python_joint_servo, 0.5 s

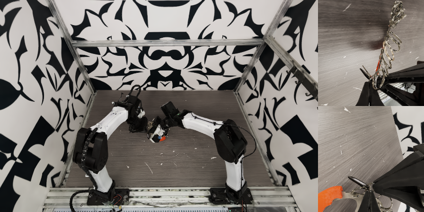R joints 42 116 86 -24 -37 -105, 311 102 122, -4 76 -65, 38 61 69, 1. L joints -16 100 77 -57 24 -18, 312 132 124, 0 -44 -90, -1 -90 44, 3. Camera -128 61 899, 63 -1 -78, -1 -100 1
right.servo_j([0.728, 2.030, 1.504, -0.418, -0.647, -1.831])
right.gripper.move(0.001)
left.servo_j([-0.278, 1.748, 1.350, -0.987, 0.415, -0.321])
left.gripper.move(0.003)

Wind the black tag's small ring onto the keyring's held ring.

right.servo_j([0.727, 2.029, 1.501, -0.422, -0.631, -1.828])
right.gripper.move(0.000)
left.servo_j([-0.278, 1.747, 1.350, -0.984, 0.415, -0.321])
left.gripper.move(0.000)
